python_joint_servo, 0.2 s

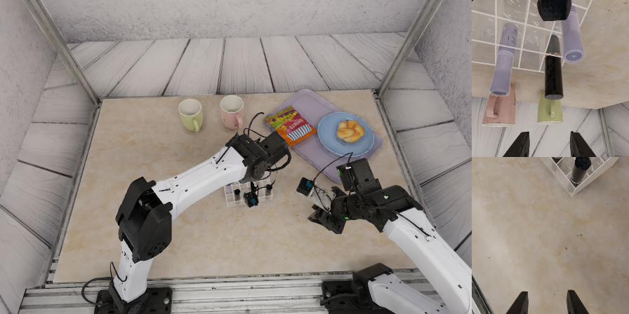R joints 18 57 45 -56 -19 -38, 189 -188 137, 24 41 -88, 86 -51 -1, 32. L joints -52 118 104 -70 -37 103, 337 37 155, 54 29 -79, -45 89 2, 32. Camera -83 26 873, 53 -1 -85, -3 -100 -1
right.servo_j([0.316, 0.998, 0.786, -0.978, -0.329, -0.663])
right.gripper.move(0.032)
left.servo_j([-0.915, 2.051, 1.818, -1.224, -0.640, 1.799])
left.gripper.move(0.032)

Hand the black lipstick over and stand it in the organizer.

left.servo_j([-0.949, 2.028, 1.859, -1.309, -0.651, 1.743])
left.gripper.move(0.033)
